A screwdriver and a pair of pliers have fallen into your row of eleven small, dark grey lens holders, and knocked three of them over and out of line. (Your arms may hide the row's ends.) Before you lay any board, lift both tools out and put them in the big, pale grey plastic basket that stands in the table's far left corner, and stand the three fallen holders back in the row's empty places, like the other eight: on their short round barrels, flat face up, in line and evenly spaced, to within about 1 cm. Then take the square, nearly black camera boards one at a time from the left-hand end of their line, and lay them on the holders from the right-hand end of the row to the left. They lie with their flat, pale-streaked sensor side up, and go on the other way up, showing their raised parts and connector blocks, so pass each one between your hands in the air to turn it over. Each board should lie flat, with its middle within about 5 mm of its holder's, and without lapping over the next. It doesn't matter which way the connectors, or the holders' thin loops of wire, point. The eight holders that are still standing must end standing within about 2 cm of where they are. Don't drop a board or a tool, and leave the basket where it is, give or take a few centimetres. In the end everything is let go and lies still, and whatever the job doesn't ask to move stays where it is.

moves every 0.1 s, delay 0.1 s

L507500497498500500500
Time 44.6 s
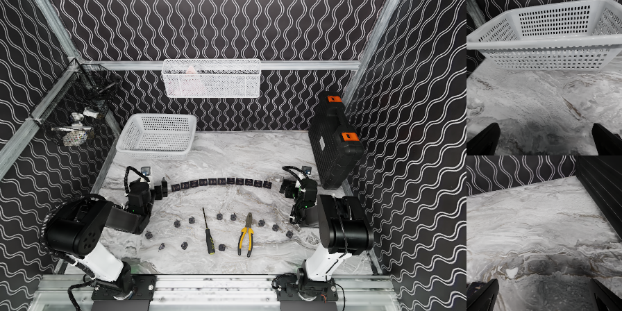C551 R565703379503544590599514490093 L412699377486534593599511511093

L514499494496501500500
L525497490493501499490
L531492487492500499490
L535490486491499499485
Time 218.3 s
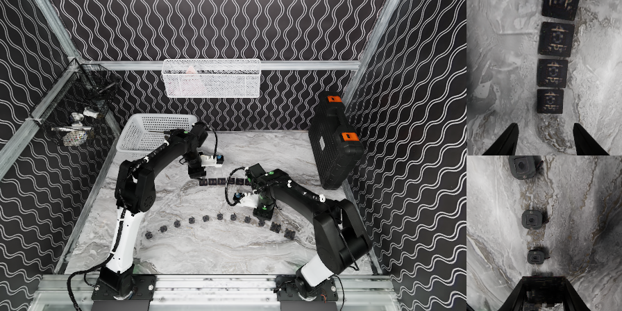C551 R526701340499600502529498596037 L463705385516599503515500401056

R504504491496500497500 L499507495497500501500
R503502493497500498500 L499502497
R502501496
R501500498
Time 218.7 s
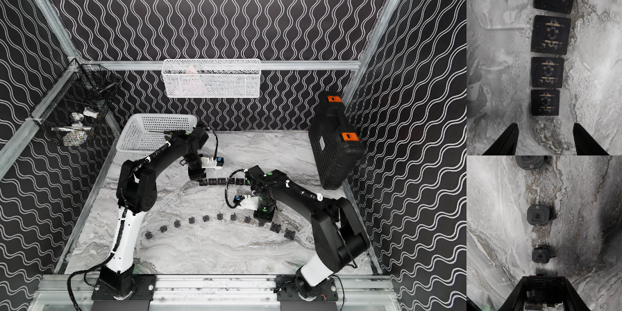C551 R527702337501600499528501596037 L462706384515599500515498401056

hold
hold
hold
hold
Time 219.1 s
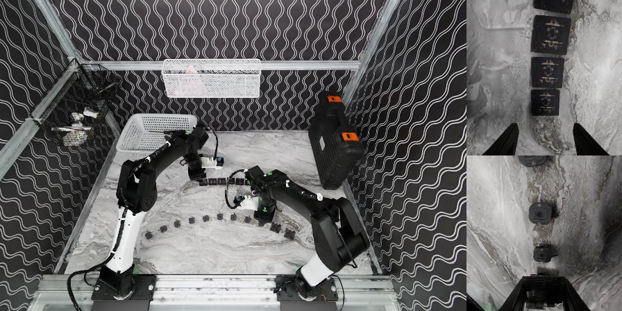C551 R527702337501600498528501596037 L462706384515599500515498401056

R495506507503501502500 L503505506502500499500
R490511514506501503500 L507510513504500498500
R490511514506501503500 L508509514505500498500
R492513510504501502500 L506516509503500499500
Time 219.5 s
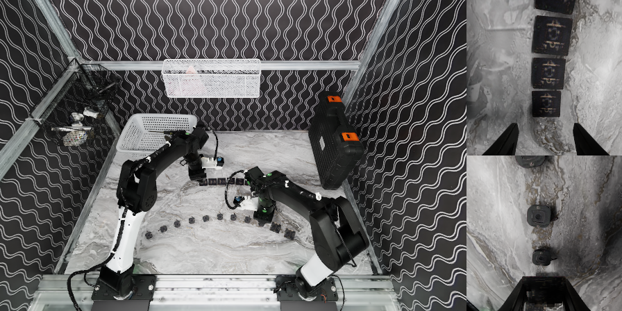C551 R526704338501600499528500596037 L463708385515599502515499401056

R495514505503500502500 L504518504501500500500
R498515502501500501500 L503519501
R498513501 L502518501500500500500
R497510503501500501500 L502516502
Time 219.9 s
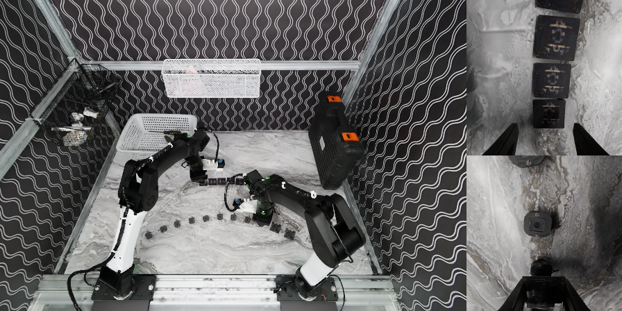C551 R526709337501600499528501596037 L463712385515599501515499401056

R497508503 L502514503500500500500
R497508503501500501500 L502513502
R498506502 L502511502
R498505501 L501510500500500500500
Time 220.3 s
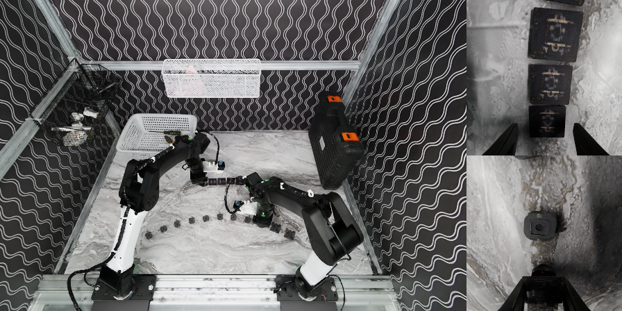C551 R527711337502600498528502596037 L463715384515599500515498401056

R499504499501500500500 L501509499
R499503500 L500508499
R498501502 L501505500
R498501503 L503501503
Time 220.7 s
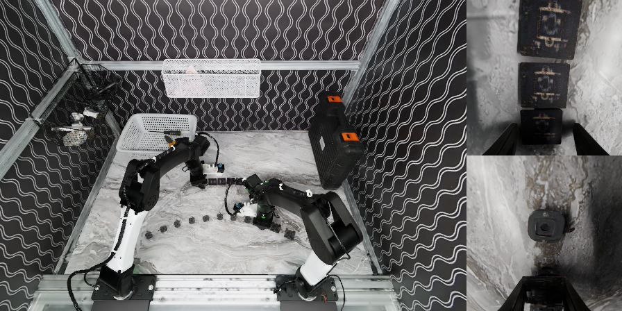C551 R527712335503600497528502596037 L462717383514599499515497401056

R498500504 L503500504
R498500504 L503500504
R498500503 L503500504
R499500502 L503500504
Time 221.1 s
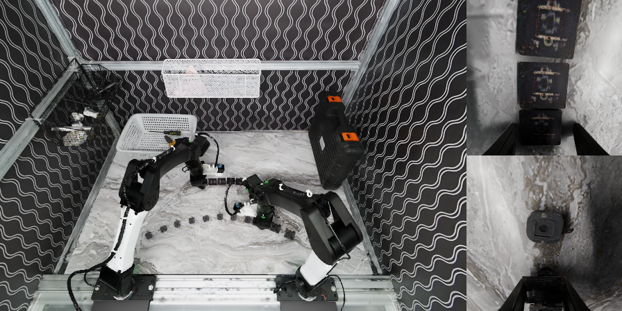C551 R527713336502600498528501596037 L462717383514599499515497401056

L503500504
L503500504
L503500504
L503500504
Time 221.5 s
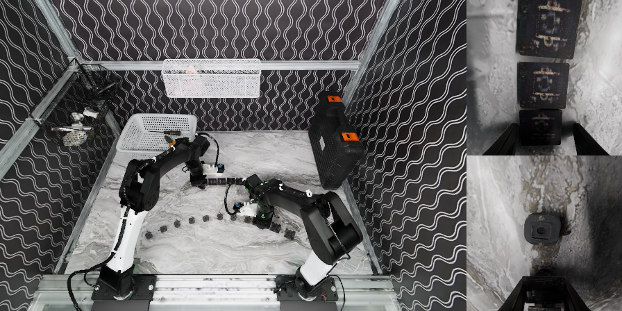C551 R527713336502600499528501596037 L462717383514599499515497401056

R500499500500500500526 L503500504501500499475
R500499500500500500526 L502500502500500500475
R500499500500500500517 L500500500499500500485
L500500500499500500495
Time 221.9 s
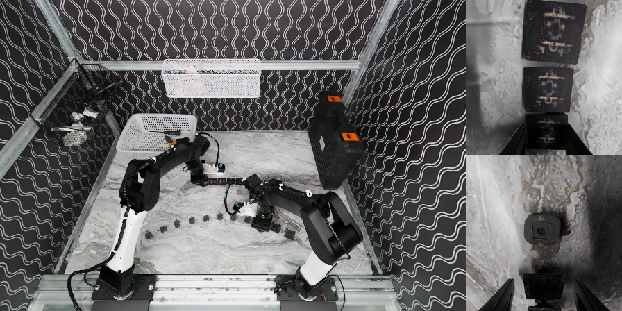C551 R527713336502600499528501596061 L463717384515599501514498401037

L499500500499500500495
L499500500499500500495
R500493500 L498493500499500500505
R500486500 L496486499
R499477501501501504500 L494477499499498499500
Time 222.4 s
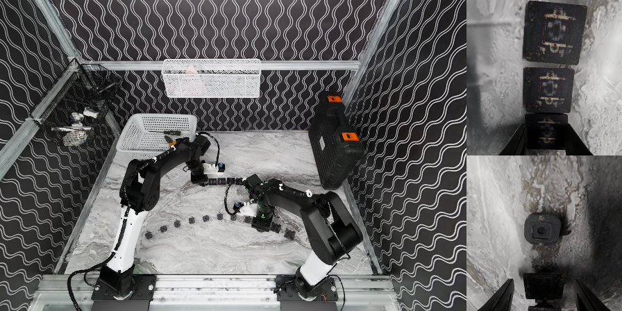C551 R527713336502600498528502596061 L463716384515599501514498401037

R498468503504501509500 L492469498500497497500
R495463505508502516500 L492464498500491491500
R492463505509502522500 L491458499501486486500
R488467505509500525500 L493453496502481481500
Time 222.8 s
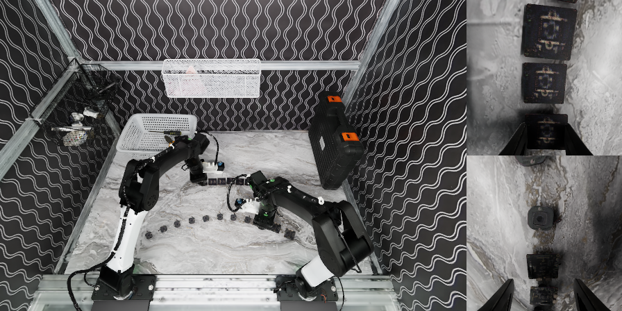C551 R527702337492599506532497595061 L462713383518598498519494402037

R484473505509498526500 L498452494502480478500
R479475507510496526500 L505455492502480476500
R475473511512494527500 L510458491502481474500
R473471513513493528505 L511460490501481474500
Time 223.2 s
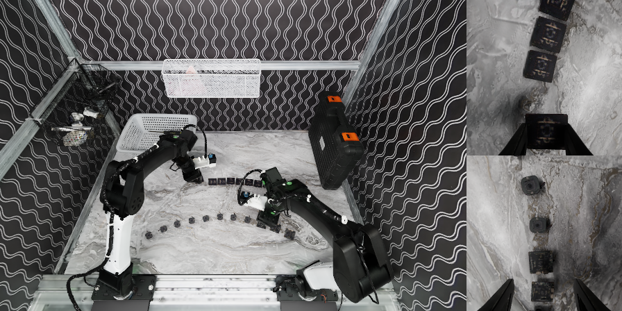C551 R525695338470594514533497594061 L461703378535593502536488407037

R472470515514493529505 L511460491501481473500
R472469515515492529500 L512458493501482472500
R471468516516491529500 L512458492501483471500
R471465517517490529500 L512457492501484471500
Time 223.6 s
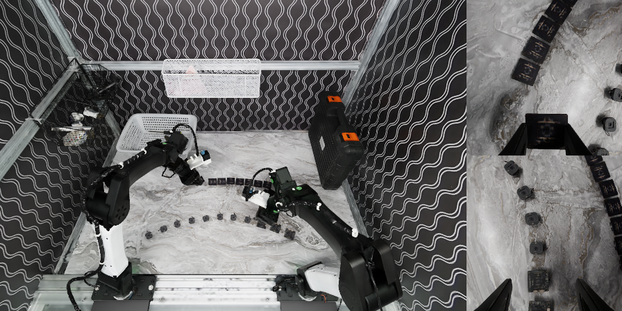C551 R519689341448583522531494595066 L463697373554584506548476416037

R471464518518489529500 L512456491500484470500
R472462517519488529500 L512455491500486470500
R472460517519487529500 L512455491499487469500
R472458516520486528500 L512454490499488469500
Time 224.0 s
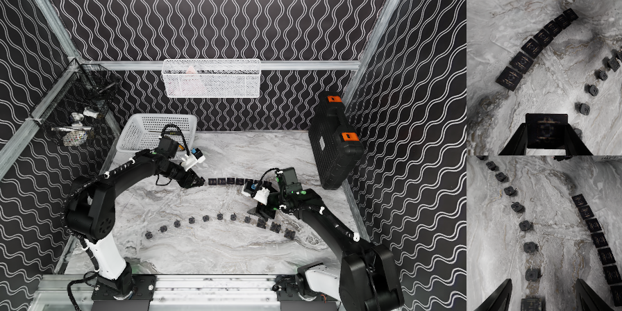C551 R513684344429565527527491596066 L466689367571569512552459425037

R472457516521486528500 L512454489498489469500
R473459515521485527500 L512452488498490469500
R474461514520485526500 L512450489499491469500
R475460514520484525500 L512450488498492469500
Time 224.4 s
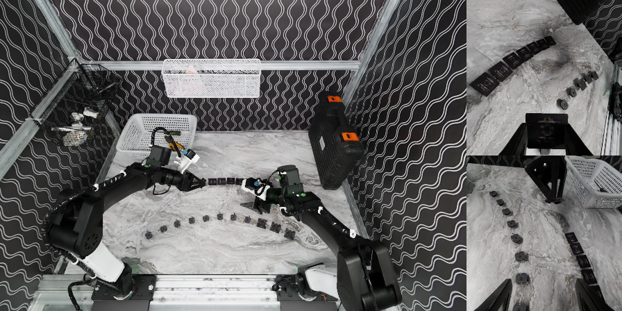C551 R506676349413543526520481596066 L469682361585550517548440436037

R475458513521484525500 L512449487498493469500
R476459511521483524500 L513449486498495469500
R477461508520483522500 L514449486499497470500
R478463505520484520500 L516449485500499471500
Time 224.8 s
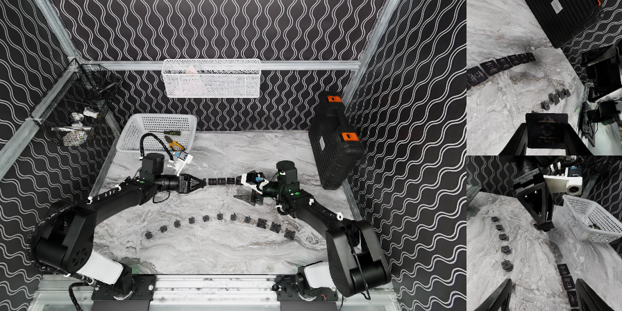C551 R500669354404521520514472595066 L472676357593530521537423447037

R477465502520484519500 L517448484500499473500
R477469499520484517500 L519453486501500474500
R477472498520485516500 L521457490501500475500
R478473497518488513500 L518465495503500479500
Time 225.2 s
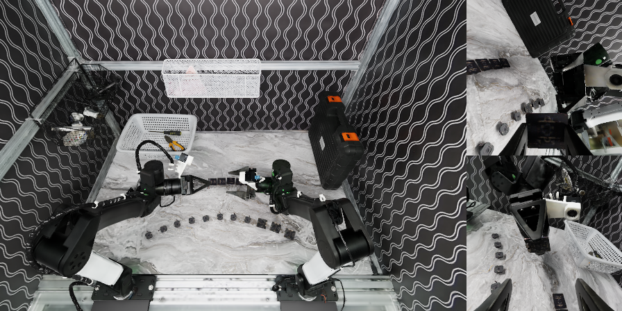C551 R492667355400505508506465593066 L479668352598510519518414453037

R480473498516491511500 L513476499502499484500
R484475498514494508500 L507479501503498488500
R488480500511496506500 L504480500505497490500
R490485501508498504500 L501483500506497492500
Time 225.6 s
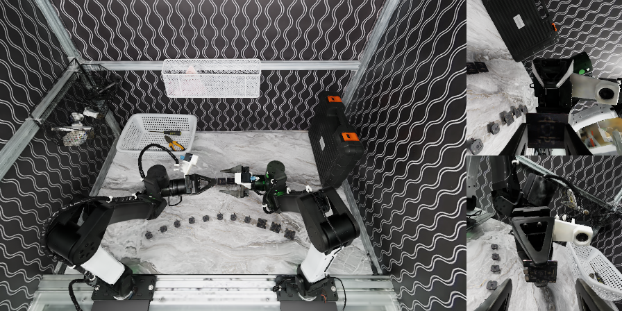C551 R487662354400497501502457590066 L484665352598501518508410456037

R490489502506499503500 L499485500506497494500
R490491503505499502500 L497488500505497495500
R491492504504500502500 L497489499505497496500
R492493506504501502500 L497490499505498497500
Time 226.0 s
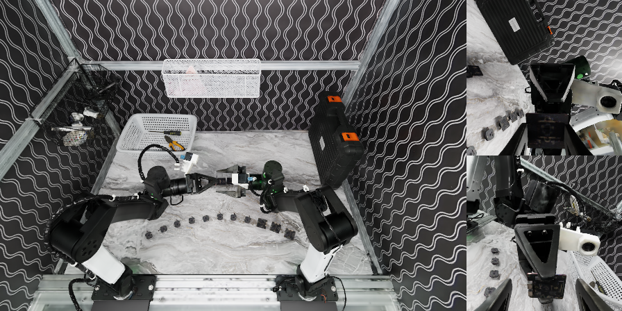C551 R484661352400496498500455589066 L484664353598498518506411456037

R493494506504501502500 L497491499505498497500
R494495507504501502500 L498492499504498498500
R496494507504502502500 L498492499504498498500
R498494507504502502500 L499493499503499499500
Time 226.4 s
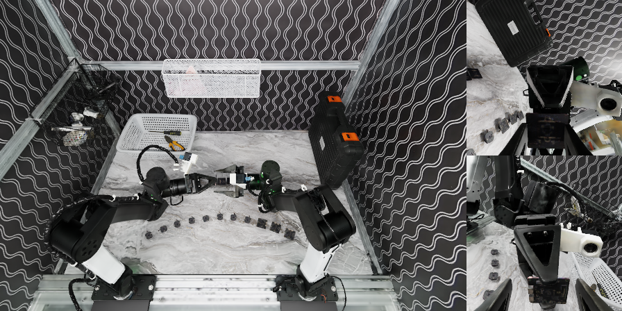C551 R482661352400496497500455589066 L484663353598496520506411454037

R498493506504502502500 L499494498
R498493506504502502500 L500494498
R498493505504501502500 L500495498
R499494505504501502500 L500498499
